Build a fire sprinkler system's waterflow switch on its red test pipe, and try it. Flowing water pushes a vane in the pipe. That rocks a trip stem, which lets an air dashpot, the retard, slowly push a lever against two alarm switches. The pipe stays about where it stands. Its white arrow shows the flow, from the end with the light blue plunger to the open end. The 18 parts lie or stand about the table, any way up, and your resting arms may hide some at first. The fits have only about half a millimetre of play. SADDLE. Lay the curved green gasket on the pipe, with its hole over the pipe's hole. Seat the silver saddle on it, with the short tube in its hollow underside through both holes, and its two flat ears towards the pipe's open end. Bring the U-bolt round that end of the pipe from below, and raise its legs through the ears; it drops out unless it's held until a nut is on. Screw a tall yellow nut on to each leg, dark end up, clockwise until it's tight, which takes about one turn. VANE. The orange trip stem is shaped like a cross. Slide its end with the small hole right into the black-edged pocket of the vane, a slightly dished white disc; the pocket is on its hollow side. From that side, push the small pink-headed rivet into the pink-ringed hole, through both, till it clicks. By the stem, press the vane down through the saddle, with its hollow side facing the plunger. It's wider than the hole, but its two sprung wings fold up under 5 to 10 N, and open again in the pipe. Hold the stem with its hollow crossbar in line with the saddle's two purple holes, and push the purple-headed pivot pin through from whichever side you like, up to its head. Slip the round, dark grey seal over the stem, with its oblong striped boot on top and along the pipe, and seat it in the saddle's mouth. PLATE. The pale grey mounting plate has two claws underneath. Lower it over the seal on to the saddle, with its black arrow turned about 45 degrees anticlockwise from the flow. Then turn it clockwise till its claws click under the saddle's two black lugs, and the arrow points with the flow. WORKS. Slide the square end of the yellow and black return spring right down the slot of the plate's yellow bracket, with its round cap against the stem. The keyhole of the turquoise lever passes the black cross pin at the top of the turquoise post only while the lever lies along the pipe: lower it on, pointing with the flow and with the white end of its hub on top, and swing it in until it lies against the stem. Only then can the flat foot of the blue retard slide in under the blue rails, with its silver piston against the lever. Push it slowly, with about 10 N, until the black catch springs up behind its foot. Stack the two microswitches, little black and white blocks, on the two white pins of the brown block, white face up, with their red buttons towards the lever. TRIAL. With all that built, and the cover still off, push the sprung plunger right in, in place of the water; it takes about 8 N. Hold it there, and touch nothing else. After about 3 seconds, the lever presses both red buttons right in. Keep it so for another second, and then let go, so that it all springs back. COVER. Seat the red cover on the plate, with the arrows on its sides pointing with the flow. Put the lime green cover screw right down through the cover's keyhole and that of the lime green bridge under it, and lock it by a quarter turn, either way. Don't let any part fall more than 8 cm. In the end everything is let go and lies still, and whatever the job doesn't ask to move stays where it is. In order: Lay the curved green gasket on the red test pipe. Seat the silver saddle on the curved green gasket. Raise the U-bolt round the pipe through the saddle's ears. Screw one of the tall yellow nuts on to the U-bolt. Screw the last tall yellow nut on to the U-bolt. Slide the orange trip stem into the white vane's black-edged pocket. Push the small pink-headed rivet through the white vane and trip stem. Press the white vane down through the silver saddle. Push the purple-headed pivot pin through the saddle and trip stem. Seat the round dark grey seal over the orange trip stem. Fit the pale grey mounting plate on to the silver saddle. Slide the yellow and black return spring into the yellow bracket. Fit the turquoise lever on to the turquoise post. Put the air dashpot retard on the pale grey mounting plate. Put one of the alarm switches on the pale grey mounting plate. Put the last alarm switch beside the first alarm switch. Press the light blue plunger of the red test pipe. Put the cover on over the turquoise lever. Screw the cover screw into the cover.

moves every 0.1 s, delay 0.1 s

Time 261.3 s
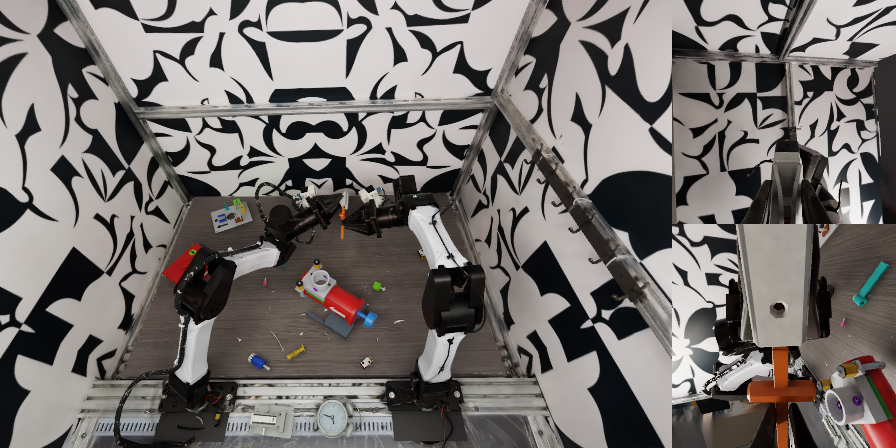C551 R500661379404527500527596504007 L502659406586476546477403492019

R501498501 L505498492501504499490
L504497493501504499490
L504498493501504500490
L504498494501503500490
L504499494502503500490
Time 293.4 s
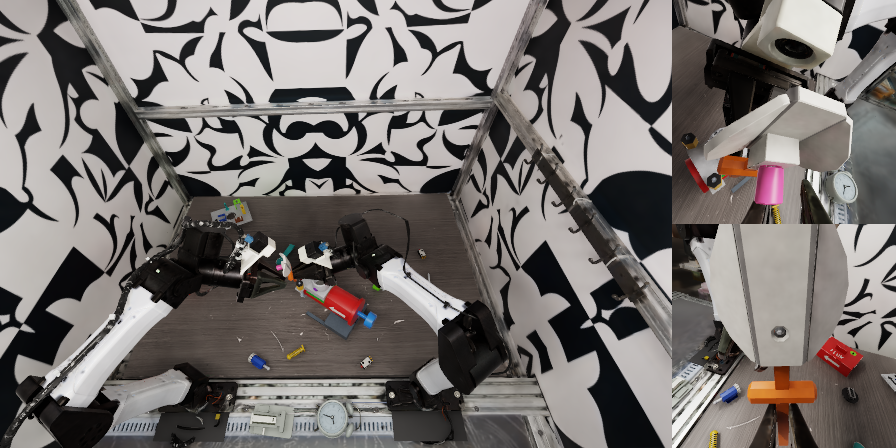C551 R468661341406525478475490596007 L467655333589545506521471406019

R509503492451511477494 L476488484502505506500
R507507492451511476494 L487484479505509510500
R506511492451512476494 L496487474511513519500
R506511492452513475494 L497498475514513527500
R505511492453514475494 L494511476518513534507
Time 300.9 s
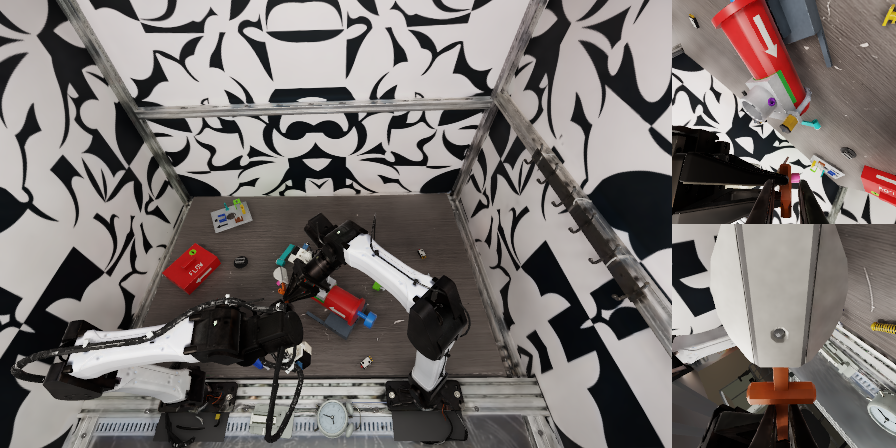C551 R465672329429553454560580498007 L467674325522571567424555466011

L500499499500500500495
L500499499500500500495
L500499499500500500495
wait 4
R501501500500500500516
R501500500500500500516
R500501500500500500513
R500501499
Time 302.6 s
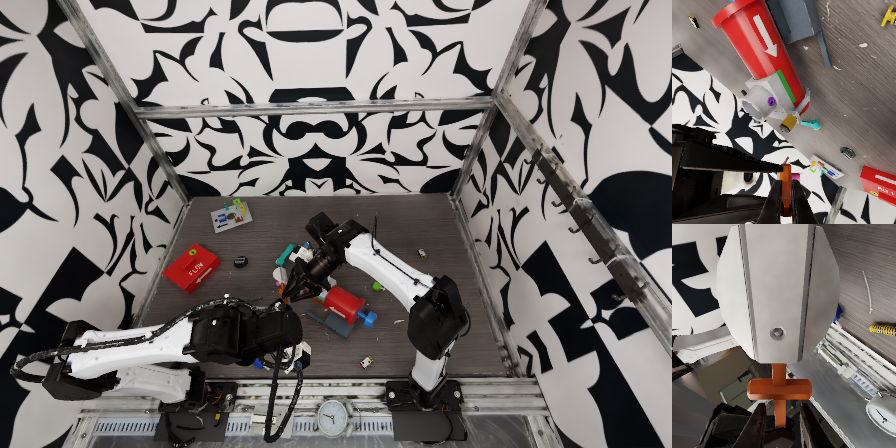C551 R466672330428553455560580499022 L467674325522572566424555466006

R518487507
R522485508
R528488508500501495500
R532493505503503491500
R545500506507505486500 L500498500499497497495
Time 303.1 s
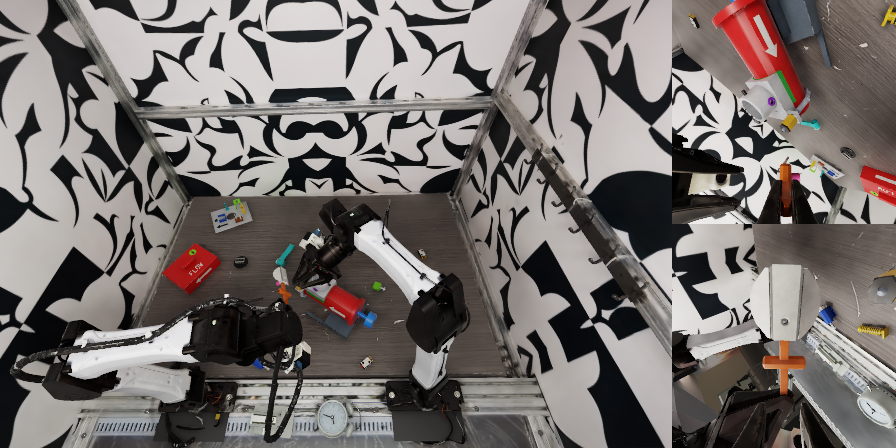C551 R472666337427554458560580500022 L467674325522572566424555466006

R558504510511507482500 L500496499497495494495
R571504514515508480500 L502491502494487487495
R576504514517507479500 L503487505490481481495
R577508512517506478500 L507484511487475475495
R577512512516505478500 L510486516484471473495
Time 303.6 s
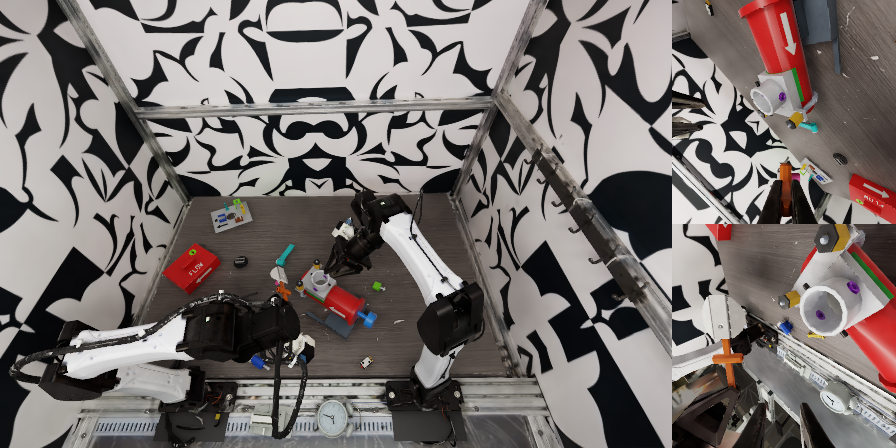C551 R494667345434572476573568502022 L468669326525571566438564454006

R577516512516505477500 L513488520483470472495
R577518511515505477500 L515489521482470471495
R576518511515506477500 L517489523481470470495
R575516513515506477500 L518488524481469469495
R575515515516506476500 L520490525481469468495
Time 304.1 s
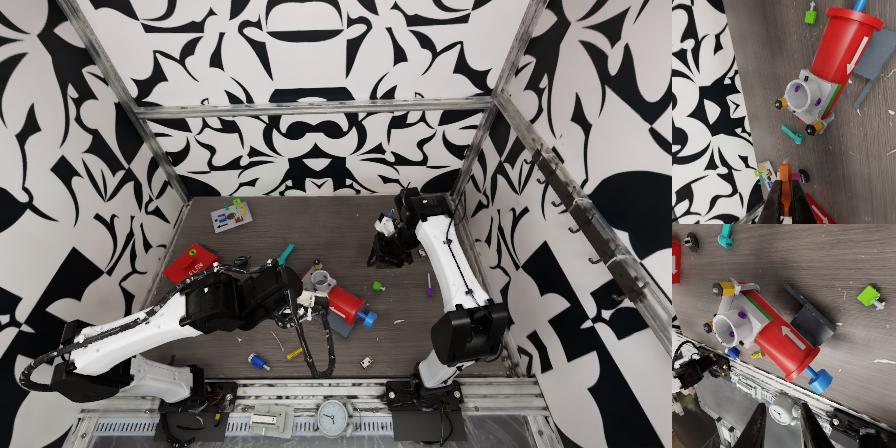C551 R522672353452588499587548503022 L472659336527573563488568427006

R574515517517506476500 L520491525481470468495
R570514517517506476500 L520493525481470468495
R566512517518506476500 L521492526481470468495
R548508513516505479500 L522494526480470467495
R533504510514504482500 L522497526480470467495
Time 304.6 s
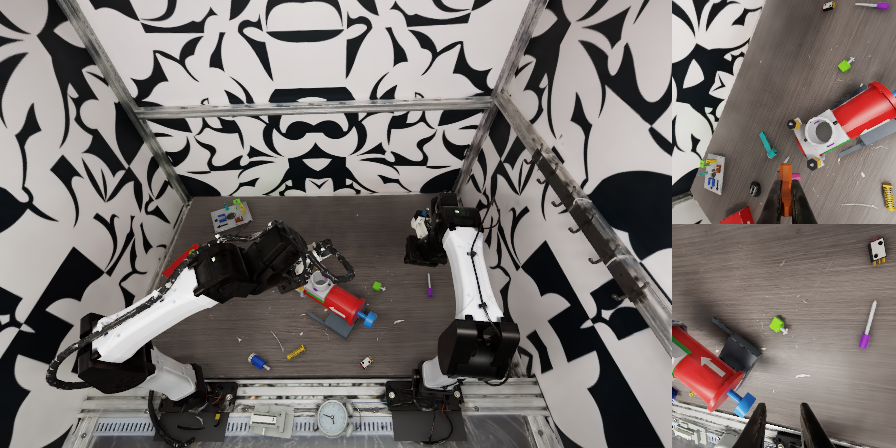C551 R548677359475595520597525500022 L478652348532573561544546422006

R519500506510503487500 L519503522481471469495
R512498504506502491500 L518506519482473470495
R507498502503501494500 L516508513486479476495
R505499499502501496500 L514508510490484480495
R504499498501501497500 L512507507494491487495
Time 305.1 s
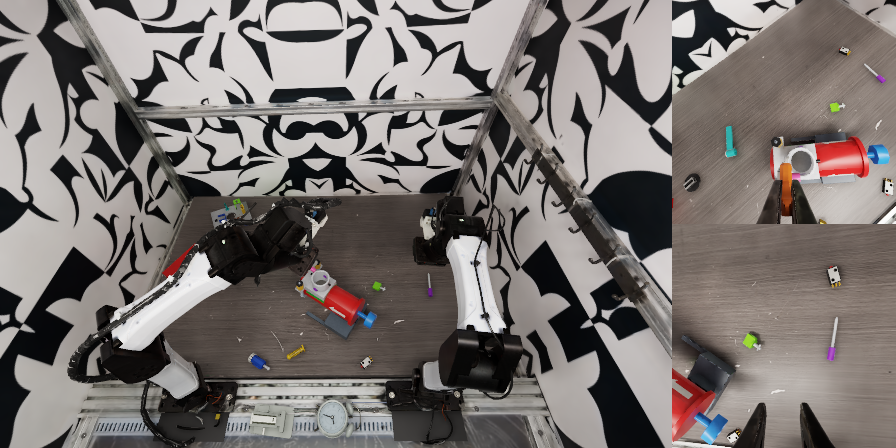C551 R554678362486595529599515500022 L481652355536573558578511438006

R503500498501501497500 L510508505496495492495
R502500497 L508507504498498496495
R501500497 L507506504498499497495
L506507504
L506507504
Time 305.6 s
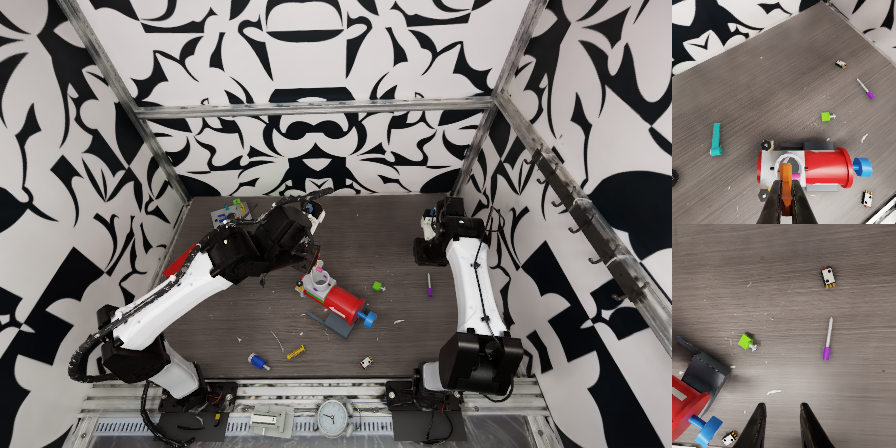C551 R555678361489595530599512499022 L482652356538572558583502444006

L505507504
L504506502
L503505502
L502504501
L500502501
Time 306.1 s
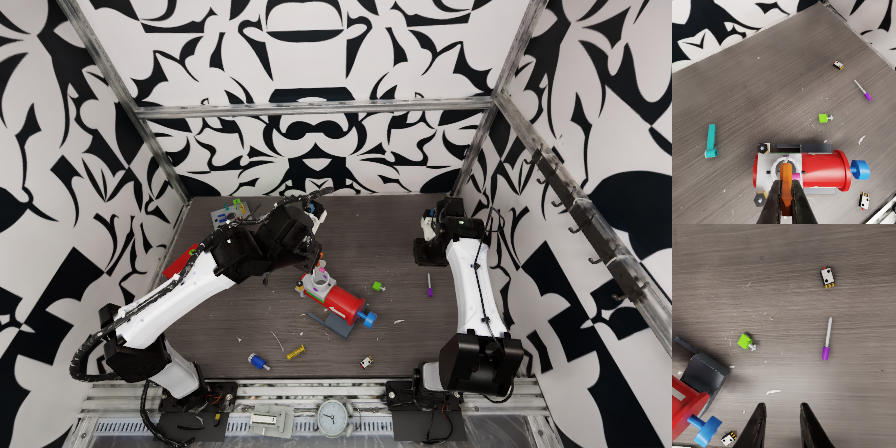C551 R555678361489595530599511499022 L484653357539572557582500443006

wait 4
L501503499
L501506498
L501510498501500501495
L501509498
L500504499
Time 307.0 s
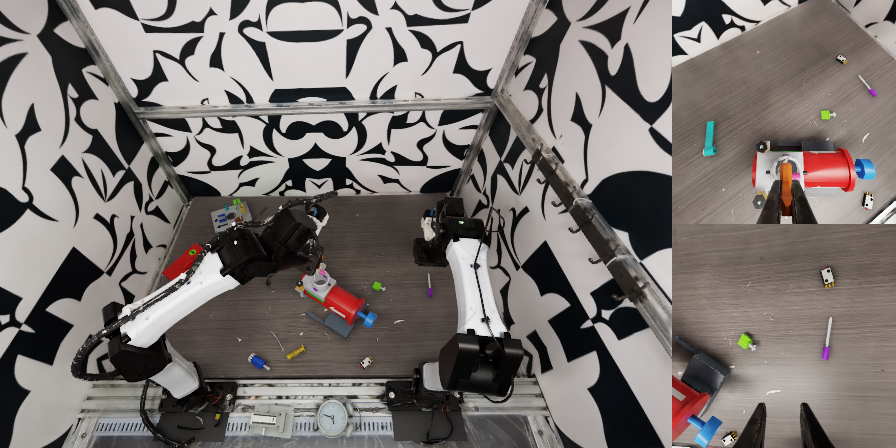C551 R555678361489595530599511499022 L484658357537574556583501444006

L499499499503500498495
L498496499503500498495
L497496497503500498495
L497499497502500498495
L498502497
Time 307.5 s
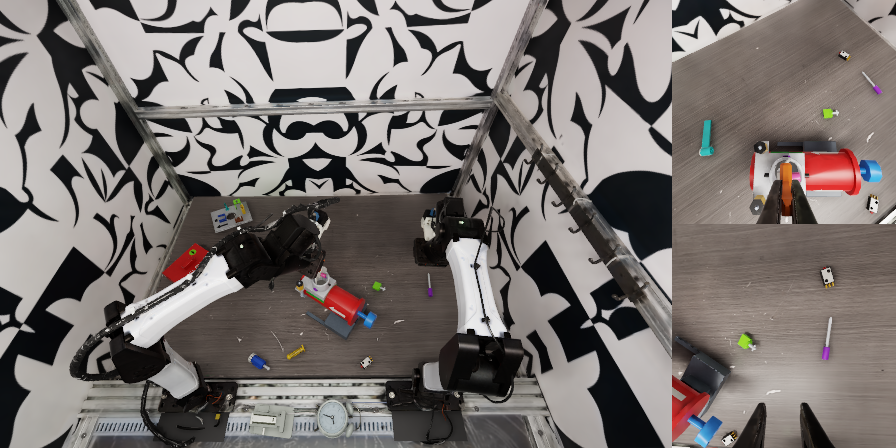C551 R555678361489595530599511499022 L484661358537574556583501444006

L497505497
L498505496
L497503496
L498500496502501498495
L498498496502501497495
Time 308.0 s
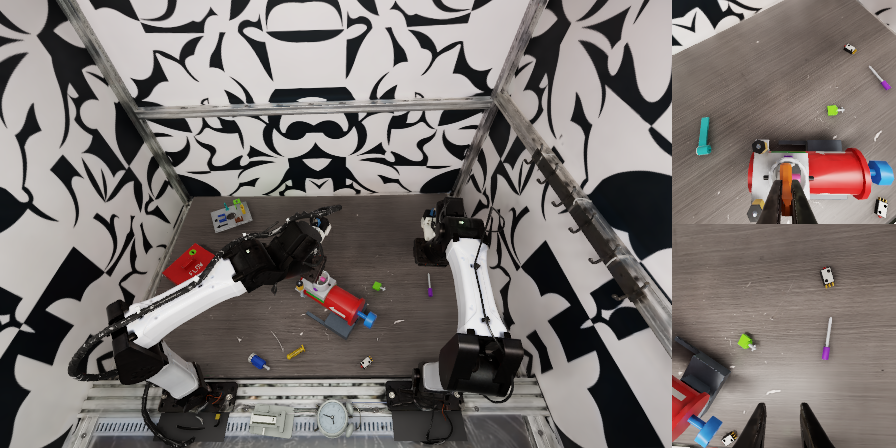C551 R555678361489595530599511499022 L484668358536575556583502444006

L499498495503501496495
L499498495503501496495
L499498496502501496495
L500496497502501496495
L500495497502501497495
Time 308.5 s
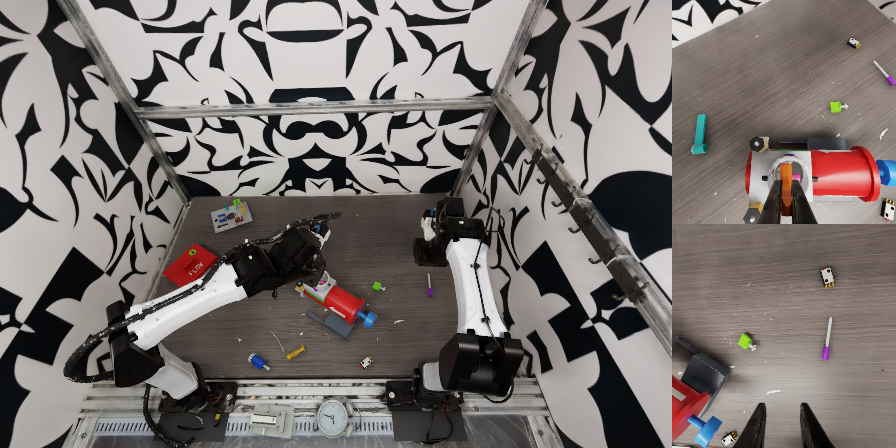C551 R555678361489595530599511499022 L484672358536575556583503444006

L501495496502501497495
L501494496502501497495
L501495495502501497495
L500496496502501497495
L500496496502501496495
